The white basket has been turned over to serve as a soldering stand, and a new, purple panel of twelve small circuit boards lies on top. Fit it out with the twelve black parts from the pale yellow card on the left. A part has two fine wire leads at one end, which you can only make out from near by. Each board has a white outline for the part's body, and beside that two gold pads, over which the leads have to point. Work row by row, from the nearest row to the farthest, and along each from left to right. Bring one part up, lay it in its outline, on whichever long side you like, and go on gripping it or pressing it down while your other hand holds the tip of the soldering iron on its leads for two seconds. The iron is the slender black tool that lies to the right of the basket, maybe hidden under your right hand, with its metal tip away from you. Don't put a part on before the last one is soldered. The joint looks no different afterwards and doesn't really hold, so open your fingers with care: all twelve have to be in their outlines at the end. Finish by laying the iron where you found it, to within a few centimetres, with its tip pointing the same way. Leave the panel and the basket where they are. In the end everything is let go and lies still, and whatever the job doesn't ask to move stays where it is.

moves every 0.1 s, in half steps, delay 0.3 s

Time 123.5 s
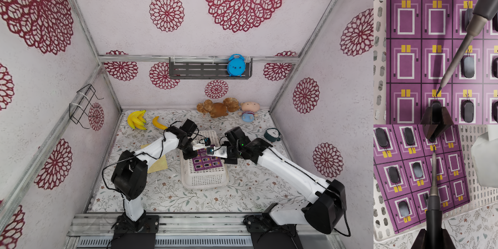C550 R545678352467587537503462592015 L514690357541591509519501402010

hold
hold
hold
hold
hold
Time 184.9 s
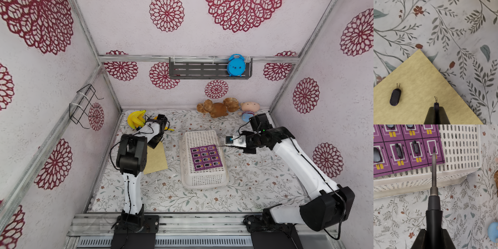C550 R565669360467587537504462592015 L448706387463590521550501587004

L604432474496612501500
L607438475498614501500
L610442475500614500500
L613444473500614500500
L619448471502614499500
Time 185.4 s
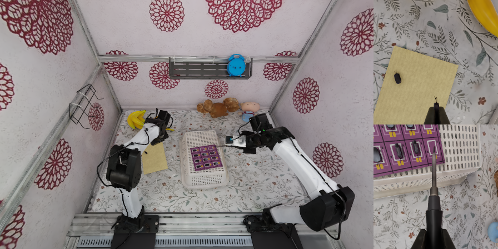C550 R565669360467587537504462592015 L463691382481591537591503541004

R497500500 L624452467503616498500
R494502502 L627450467504616495500
R488506501 L628452466505616494500
R481510502 L629456463507616492500
R477514503 L628474459505614494500
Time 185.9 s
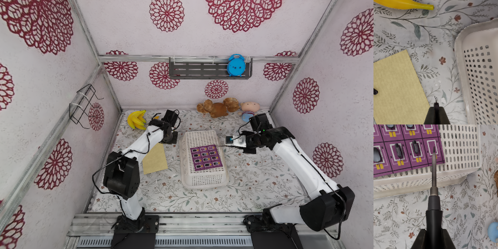C550 R565669360467587537504462592015 L481685377504592538598504481004

R471516502 L626492457501612494500
R472516504 L619506461499604496500
R474514505 L609512464499596496500
R477512506 L595514466499584496500
R481510505 L589514471499576493500
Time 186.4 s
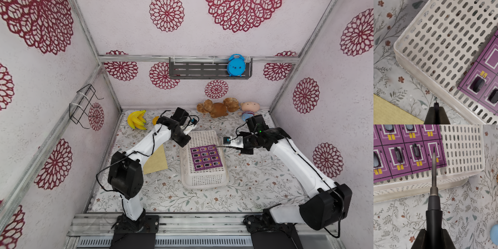C550 R563672360467587537504463593015 L502679371529591529565503424004

R485506504 L580520479499554493500
R487504503 L570526483497536492500
R488500501 L556524487497520492500
R490500500 L548518496498512491500
R493500501 L536504500500508490500
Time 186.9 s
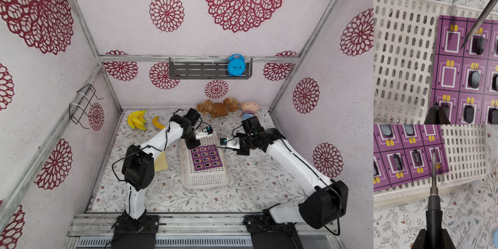C550 R560675361468587537505462593015 L518685368537592512524503403004

R493500501 L530498502501506489500
R492500499 L527496502500506490500
R494500499 L526494500500506490500
R496498498 L524496499500504490500
L524496499500504490500
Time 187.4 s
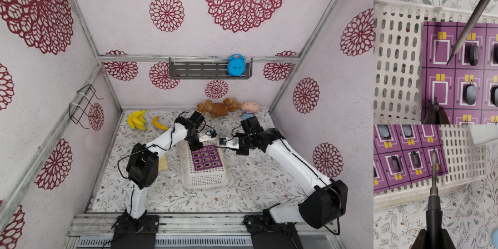C550 R559675361467587537505462592015 L521688367537593510521502402004

L522496498499504493500
L514498499499502496500
L508500501
hold
hold
